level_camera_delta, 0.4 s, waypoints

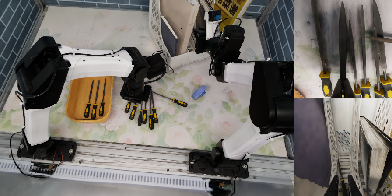R 201 547 549, -33 24 91, 94 2 34, 16. L -40 685 312, -2 100 -5, 97 0 -25, 5. Camera 710, 0 90 43, 100 0 0

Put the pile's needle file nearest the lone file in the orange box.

R505493444482483480501 L459440505499490499495
